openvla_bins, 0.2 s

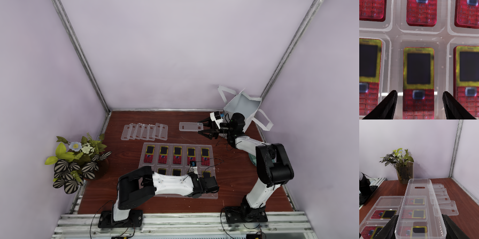R 109 42 815, -100 -3 0, 2 -74 67, 54. L 70 341 839, 2 20 98, 100 -1 -2, 62. Camera 903, 3 -65 -76

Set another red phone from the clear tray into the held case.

128 128 128 128 128 128 36 128 132 133 128 126 130 167
